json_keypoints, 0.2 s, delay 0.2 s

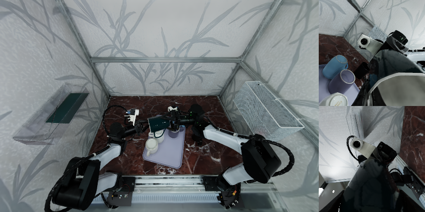R 272 36 269, -6 100 -3, -10 -4 -99, 77. L 279 112 245, 35 -93 8, -72 -22 65, 6. Camera -49 60 799, 64 0 -77, 0 -100 0
{"right": {"points": [280.0, -83.4, 273.2, 277.3, 38.1, 317.6, 267.7, 34.4, 221.2]}, "left": {"points": [237.1, 223.6, 235.8, 269.6, 108.7, 253.5, 288.7, 114.4, 236.2]}}

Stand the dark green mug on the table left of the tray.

{"right": {"points": [278.9, -84.9, 275.1, 277.9, 37.0, 327.7, 263.5, 32.5, 215.2]}, "left": {"points": [238.9, 221.3, 241.1, 272.5, 106.8, 257.7, 287.9, 111.4, 245.7]}}
